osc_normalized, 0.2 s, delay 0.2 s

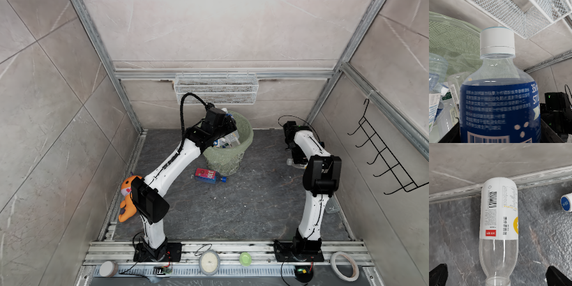R 435 -428 126, 5 -63 -78, -98 12 -16, 91. L 450 -4 344, 75 -45 -48, -4 -76 65, 62. Camera -114 57 902, 64 0 -77, 0 -100 0

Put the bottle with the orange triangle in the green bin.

[0.071, -0.065, -0.118, -0.004, -0.034, 0.030, -0.99, 0.017, -0.030, -0.153, 0.071, 0.111, -0.021, 0.19]
